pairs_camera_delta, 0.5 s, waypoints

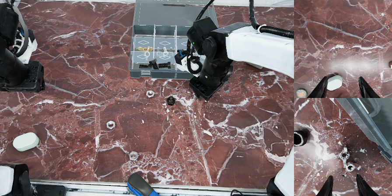R 166 -16 786, -1 43 90, 72 -63 30, 36. L -291 -30 684, 2 27 96, 100 4 -3, 49. Camera 708, 0 -53 -85

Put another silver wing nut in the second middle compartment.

R: position x=-10 y=-11 z=+3 rotation rx=+3.6 ry=-4.9 rz=-1.9 grip=+1 | L: position x=+0 y=+0 z=+0 rotation rx=-0.1 ry=+0.0 rz=+0.0 grip=+1
